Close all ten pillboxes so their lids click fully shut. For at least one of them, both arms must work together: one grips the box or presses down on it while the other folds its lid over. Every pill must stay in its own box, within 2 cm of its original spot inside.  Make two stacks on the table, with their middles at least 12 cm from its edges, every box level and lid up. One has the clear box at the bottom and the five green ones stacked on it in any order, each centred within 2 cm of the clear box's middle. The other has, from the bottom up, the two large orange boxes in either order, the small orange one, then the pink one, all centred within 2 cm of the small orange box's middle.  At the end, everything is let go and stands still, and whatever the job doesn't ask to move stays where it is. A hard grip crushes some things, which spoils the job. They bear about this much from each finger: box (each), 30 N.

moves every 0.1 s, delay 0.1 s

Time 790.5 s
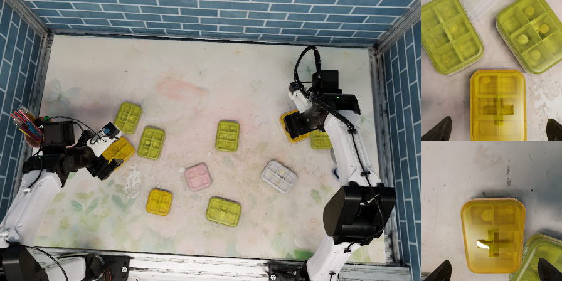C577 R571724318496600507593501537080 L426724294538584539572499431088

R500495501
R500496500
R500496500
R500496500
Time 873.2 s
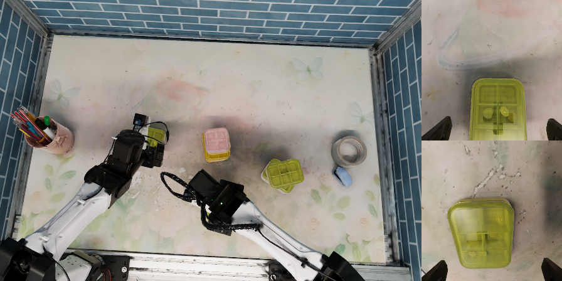C577 R510724257508600498528499596088 L453723303513573567598499482088

R501497492
R501497492
R500497494
R500498496
R500500498
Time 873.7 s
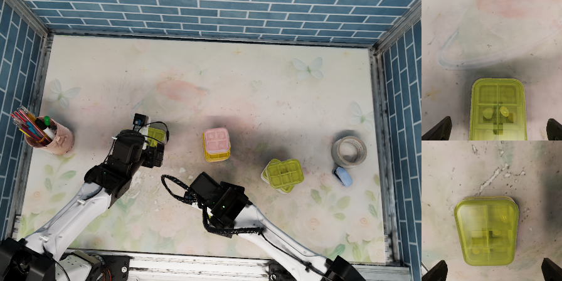C577 R510723255506600499527500596088 L453723303513573567598499482088

R501501499
hold
hold
R499509498
R498517496
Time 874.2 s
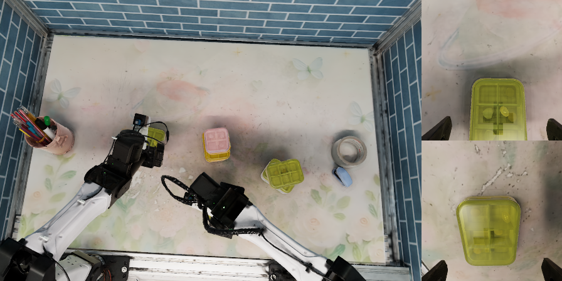C577 R510723255506600498526500596088 L453723303513573567598499482088

R498524496500499499500
R496527499
R496526503
R496527504
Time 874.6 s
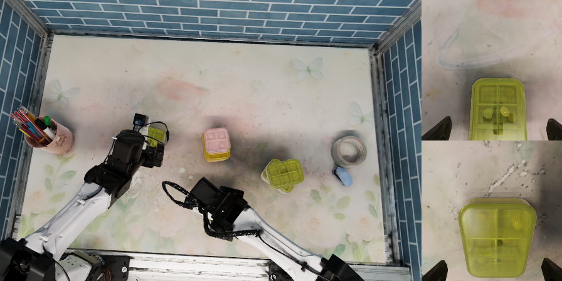C577 R511728253507600498525500597088 L453723303513573567598499482088

R497523504
R497520503
R498514503501501500488
R499511502500501499488
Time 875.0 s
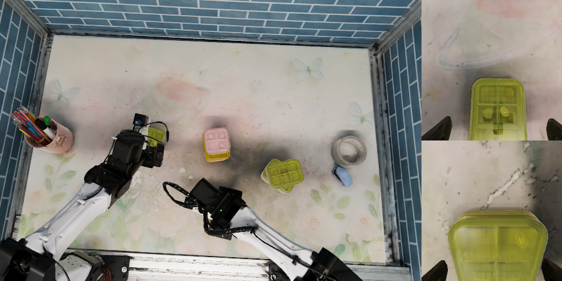C577 R510733253506600499524500597086 L453723303513573567598499482088

R499508502500501499493
R499507502
R500507501
R501507501
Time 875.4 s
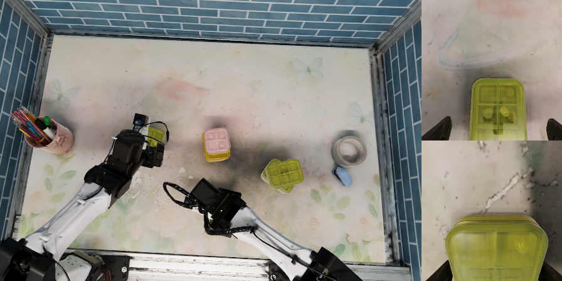C577 R509734253505600499524499597077 L453723303513573567598499482088

R501506500499501498490
R501504501500501499490
R501501501500501499495
hold
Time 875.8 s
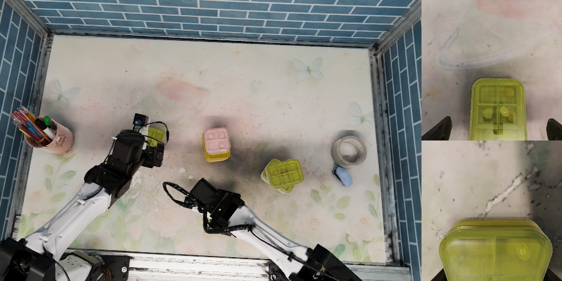C577 R510736253506600498524500597070 L453723303513573567598499482088

hold
hold
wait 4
R507489495498499497500
R513477489495498494500
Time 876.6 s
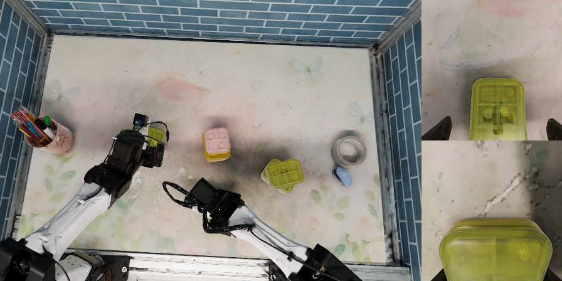C577 R510736253507600498525500597070 L453723303513573567598499482088

R517459490494494494500
R517443493495490496500
R523431502497483499500
R531425508498478501500
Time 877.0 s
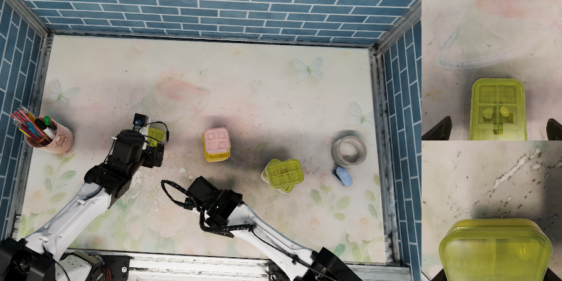C577 R512727252512599494521504598070 L453723303513573567598499482088

R539430516499476503500
R543438519500475503500
R544454519500476502500
R541466519501477502500
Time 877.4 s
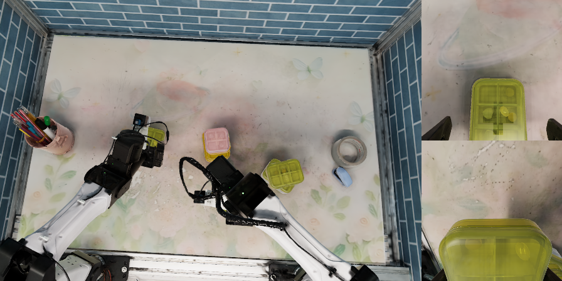C577 R520708261509600497506503600070 L453723303513573567598499482088

R534475515502479502500
R534481516503480503500
R534484518504481503500
R538486522504481504500
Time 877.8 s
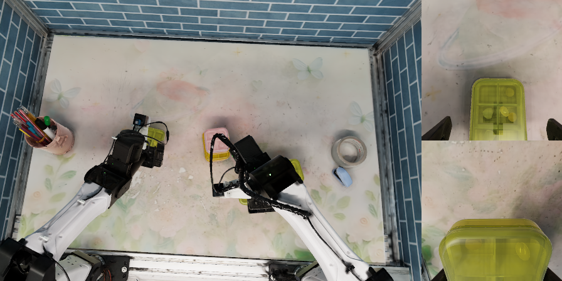C577 R531704268509600497491504600070 L453723303513573567598499482088

R526486515504484503500
R524489515505485503500
R523492514504487503500
R525494516504489503500
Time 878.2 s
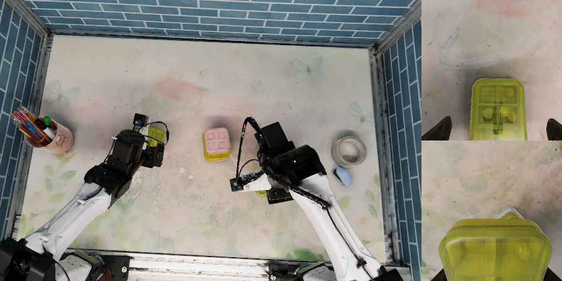C577 R541704274508600499481503598070 L453723303513573567598499482088

R524495515503491502500
R515495511503491502500
R512496509502493502500
R511495508502496502500
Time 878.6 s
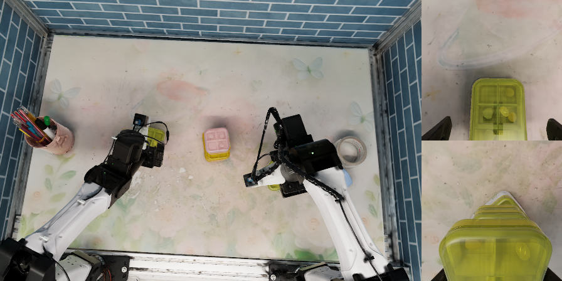C577 R548704277507600500476502597070 L453723303513573567598499482088

R511495507502498502500
R509495506
R508494505502499501500
R508495505
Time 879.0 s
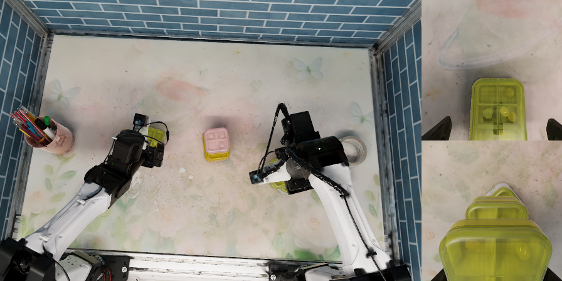C577 R552705279507600500476502597070 L453723303513573567598499482088

R508495505502500501500
R507495504
R505493503
R503493502
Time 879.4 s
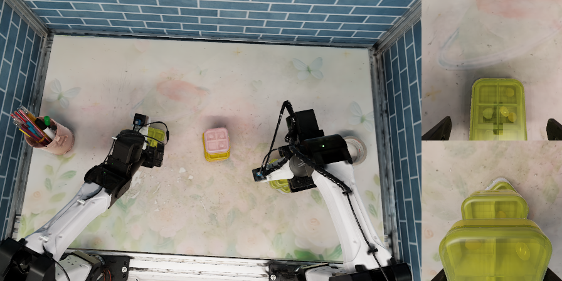C577 R553705280507600499478502597070 L453723303513573567598499482088

R502493502
R502493502
R502493502
R501494501
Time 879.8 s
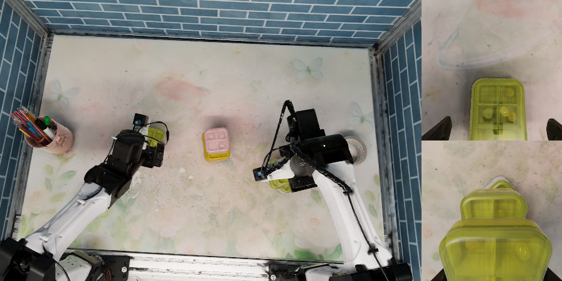C577 R554705281507600500477502597070 L453723303513573567598499482088

R500495499
R499496499
R499496498
R500496498
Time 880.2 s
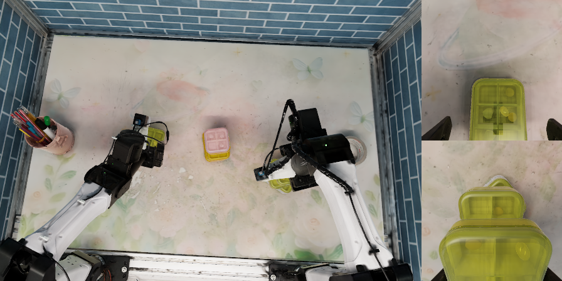C577 R554705281507600501476501597070 L453723303513573567598499482088

R500497498
R500497498
R499498498
hold
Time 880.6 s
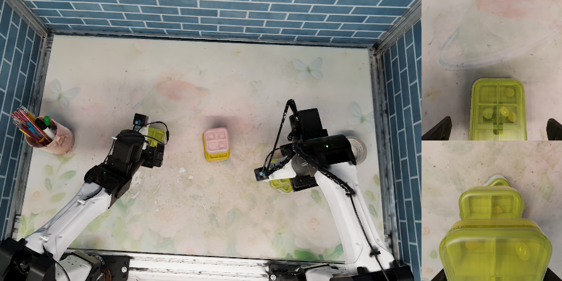C577 R554704281507600502476500597070 L453723303513573567598499482088

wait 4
R496510499 L500509499
R493519498 L501518498500501500500
R493525498 L500526498
R493525499 L499534496499502501500
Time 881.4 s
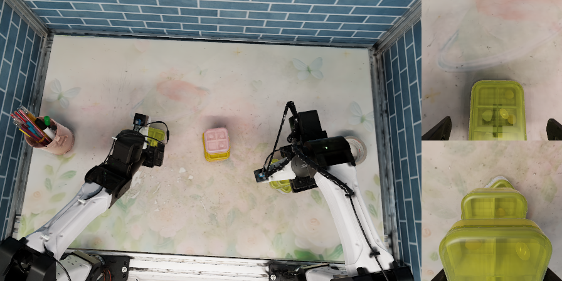C577 R554706280507600500476501597070 L453724304513572568598499482088

R494519503 L499532497
R496516505 L501526499
R496511504 L502519500
R497508503 L502516500
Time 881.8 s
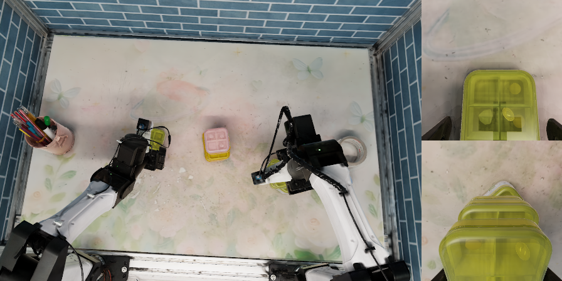C577 R553711280507600501476501597070 L453734303513574567598500481088

R497506502 L501511499501502499489
R497506501 L501509498500502499489
R497506500 L501507497499502500493
R497506500 L500508496
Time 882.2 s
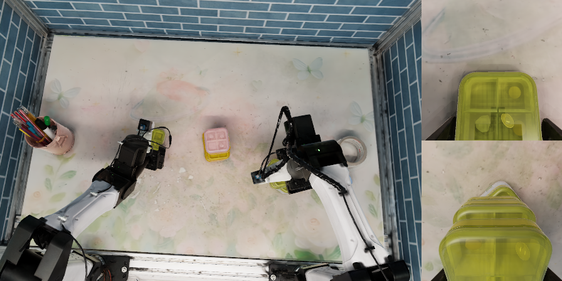C577 R553711280506600501476500597070 L453735303514572568598499481078

R497505500 L499508496
R498503500 L499508496
R499502500499500500519 L499507496499501500489
R500502500499500500519 L499505497499500500489
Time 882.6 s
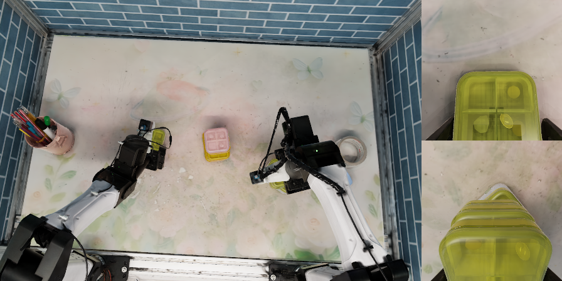C577 R552712280506600502476500597074 L453735303514573567598499480076

R500502499499500500511 L499503498500500500494
R500502499 L498502499
R500502499 L499502499
R501502500 L499502499
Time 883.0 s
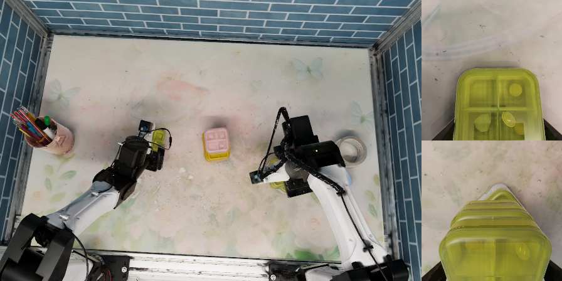C577 R552712280506600502476500597088 L453736303515572567598499479071

L498502499499500501506
L498502498
R500496499 L499502498
R501491499 L498502498
R501482500 L496497491495500502500
R500474501 L493491484491501504500
R505467497498501500500 L497474482490504505500
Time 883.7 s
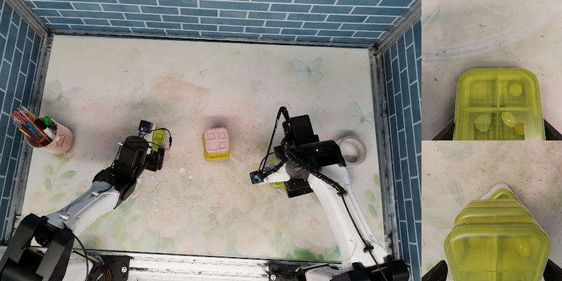C577 R552710280506600502476500597088 L453736302515573567598499479071

R511465489494502499500 L502456482492507504500
R520470491494506499500 L514446487496511501500
R528477495495510499500 L524442492500514499500
R533483500497512500500 L529447491501515498500
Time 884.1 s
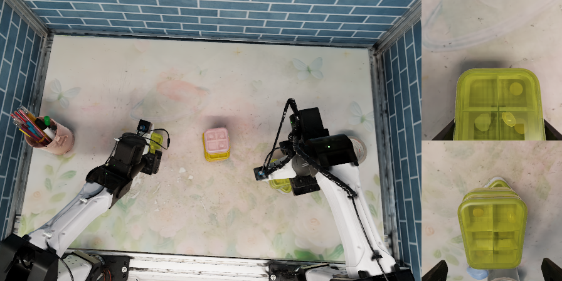C577 R554700281506600501480500598088 L453727298515579559597502474071

R525488500497509500500 L525461491500513498500
R527489502499510500500 L526461490501512498500
R532491503500511500500 L528457492502512497500
R539491504500514500500 L534448493504514496500
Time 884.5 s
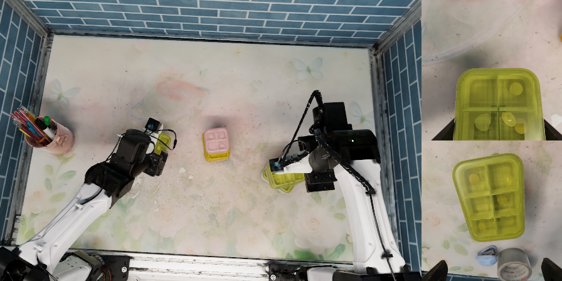C577 R564698282506600499492502600088 L459719295522581555592501462071

R533492504500511499500 L529452496505511496500
R531493499501510499500 L530453495506511496500
R532494494501511499500 L532455493505512496500
R539493491501513499500 L538452492505513495500
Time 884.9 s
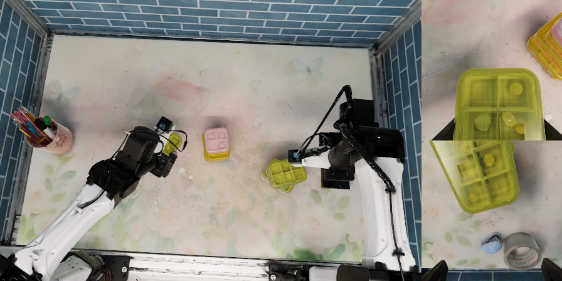C577 R575697283506600498506501600088 L468710294529580553587501451071

R534493492501511499500 L533455495505511495500
R531494488502511499500 L535463493505511495500
R530495484502511499500 L538472491504512496500
R533496480503513499500 L545475489503514496500
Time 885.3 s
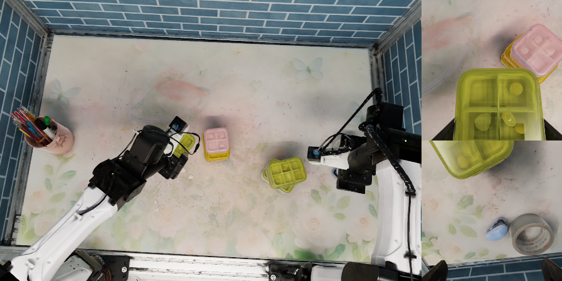C577 R586697281505600497520502598088 L478701292537577552581500442071

R528494483504511498500 L539476492503512496500
R525497482505510498500 L540477492504512495500
R524500478505511498500 L542479490503512496500
R526504474504513498500 L549481487503514496500
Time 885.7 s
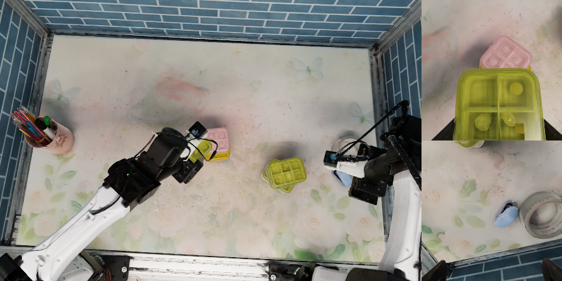C577 R596699273505600496535502594088 L490699289544577547572500431071

R523501480504511497500 L541481490503512495500
R518502480504510497500 L539482489503512495500
R516505476504511497500 L541482488503513495500
R517508469503513497500 L548482487503515495500
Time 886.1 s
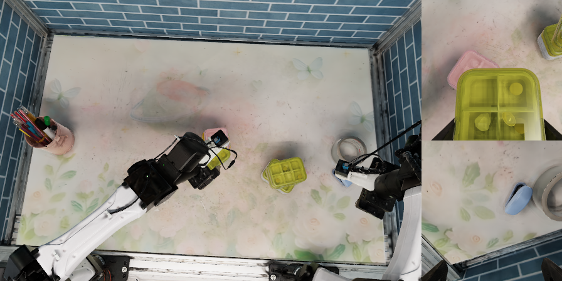C577 R602702266504600496546501589088 L500699285549577541564500423071

R515504476503511497500 L540483487502512496500
R511502481503509497500 L540485486502513496500
R509502482502508498500 L540485485501513496500
R507504478501508499500 L547486484501515496500
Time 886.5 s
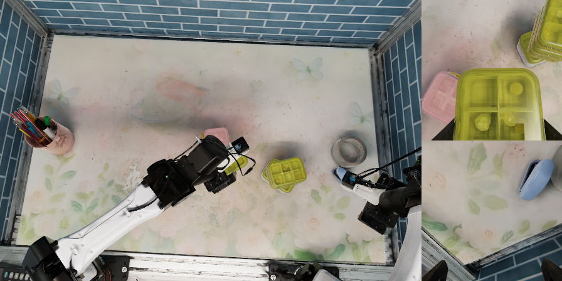C577 R606705257504600496556501583088 L511699282554576535554500416071

R507500483501507499500 L538486485501512496500
R504497491501504498500 L537487484501512496500
R503495497502501498500 L534488486501511496500
R502495498 L537487488501511496500
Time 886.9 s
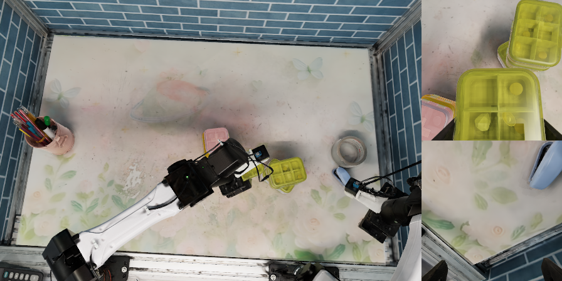C577 R607707252503600494561503579088 L522701278558577527544499410071

R503495498502501498500 L535488487501511496500
R502495498502501498500 L526487488501509496500
R502495498502501498500 L521485491501507496500
R502496499 L519483493501505496500
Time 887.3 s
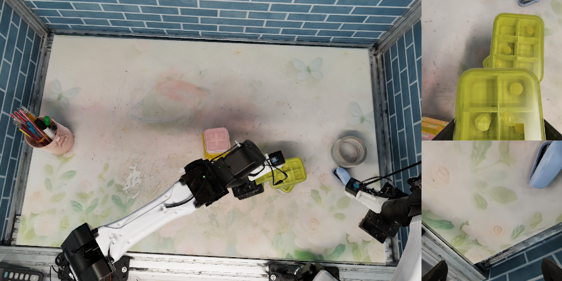C577 R607706252503600495561502579088 L530702276560577522536499407071

R502498499 L521483494501504495500
L520484493501504495500
L518485492501504496500
L518485493501504495500
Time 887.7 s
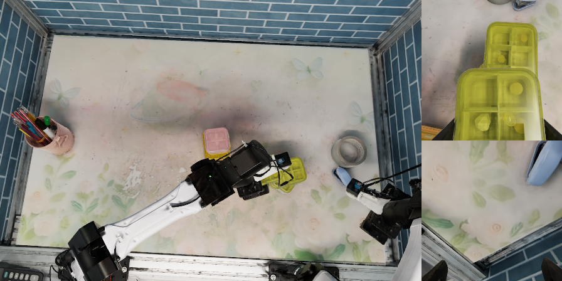C577 R608705252504600496562500579088 L534702275561576521533499406071

L518484494501504495500
L516484494501503495500
L514483495501503495500
L511483495501502496500
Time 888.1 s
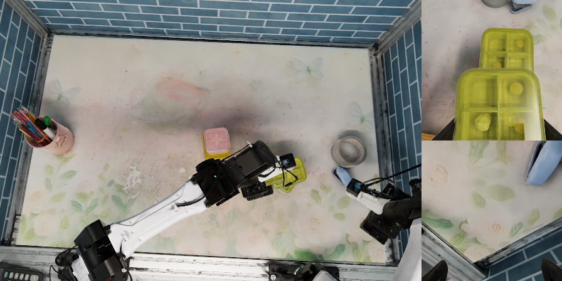C577 R608706252504600496562500579088 L536702275562576520532499405071

L510483495501502496500
L510484495501502496500
L509485495501502496500
L508487496501502496500
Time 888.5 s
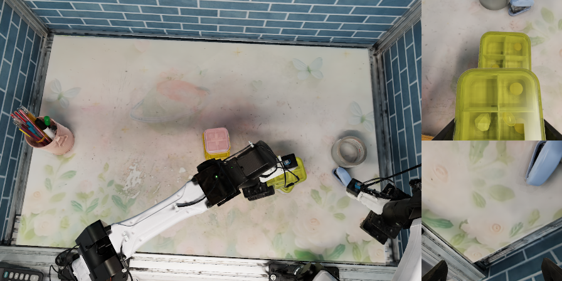C577 R608706252504600496562500579088 L537701275563575520531499405071

L505491497501501497500
L502495499
L501495501
L501496501
